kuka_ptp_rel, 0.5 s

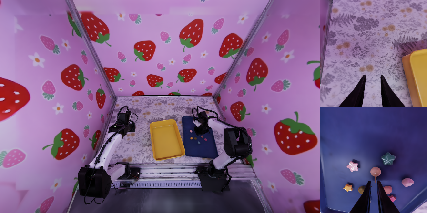R joints 6 96 56 -45 -3 -8, 291 -271 26, 7 5 -100, 22 -98 -3, 14. L joints -5 66 51 -41 -3 -4, 299 284 153, 56 -1 -83, 0 -100 1, 32. Camera -105 60 889, 63 0 -78, -1 -100 0

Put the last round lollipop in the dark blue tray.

R: PTP_REL {A1 -0.06, A2 -0.02, A3 -0.06, A4 0.06, A5 -0.14, A6 -0.01}
R: GRIP(14.8)
L: GRIP(31.9)
